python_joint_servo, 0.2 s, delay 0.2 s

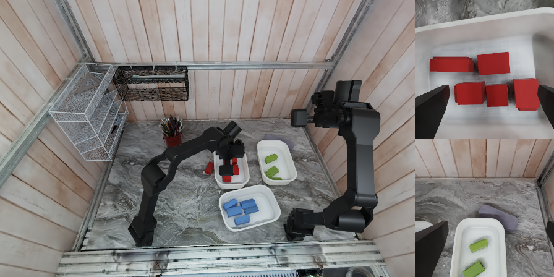R joints -9 73 102 -72 -7 -6, 302 -333 378, 74 0 -67, 0 -100 0, 86. L joints -49 115 97 -51 8 46, 290 -67 116, 14 -37 -92, -98 9 -18, 77. Camera -199 56 875, 64 -2 -77, -3 -100 0
right.servo_j([-0.159, 1.275, 1.784, -1.252, -0.117, -0.105])
right.gripper.move(0.086)
left.servo_j([-0.859, 2.009, 1.702, -0.883, 0.134, 0.809])
left.gripper.move(0.077)

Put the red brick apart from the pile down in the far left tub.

left.servo_j([-0.588, 1.970, 1.581, -1.009, 0.244, 1.335])
